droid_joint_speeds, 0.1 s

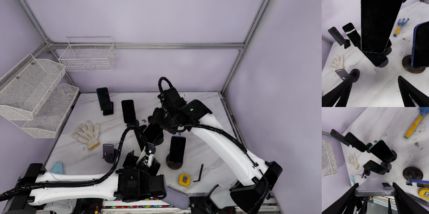R joints 37 86 93 -63 -3 57, 286 -64 265, 40 39 -83, -21 -85 -49, 71. L joints -84 93 72 -60 -57 -55, 168 9 180, 83 -1 -55, -23 -92 -32, 92. Camera -57 -62 795, 64 -1 -77, -1 -100 1

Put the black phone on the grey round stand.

[0.50, 0.14, -0.08, 0.01, -0.01, 0.34, 0.38, -0.17, -0.29, -0.51, -0.07, -0.18, -0.08, 0.00]
